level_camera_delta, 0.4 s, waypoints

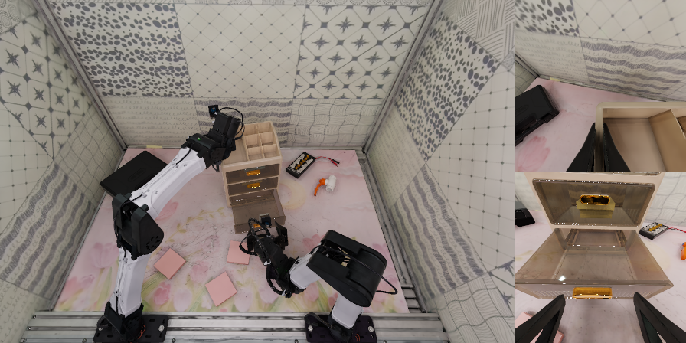R 30 813 409, -17 36 92, 98 -3 19, 90. L -132 600 645, -19 52 83, 98 1 22, 9. Camera 872, 1 77 64, 100 -1 0

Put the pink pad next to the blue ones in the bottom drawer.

R504515447483516495503 L502499499500501500494
